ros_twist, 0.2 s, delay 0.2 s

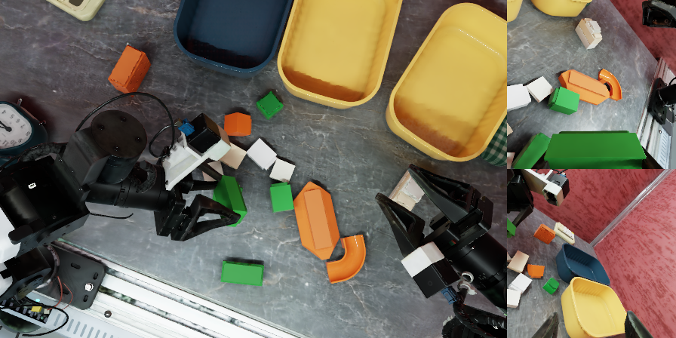R 277 -132 194, 37 93 0, 66 -26 70, 50. L 192 67 125, 22 -84 -49, -64 -51 58, 63. Camera 154 22 743, 14 4 -99, 36 -93 2

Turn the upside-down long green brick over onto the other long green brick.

right_twist: {linear: {x: -0.129, y: 0.116, z: -0.001}, angular: {x: -0.01, y: -0.01, z: 0.54}}
right_gripper: {position: 0.049}
left_twist: {linear: {x: 0.017, y: -0.058, z: 0.037}, angular: {x: -0.68, y: 0.00, z: -0.45}}
left_gripper: {position: 0.023}
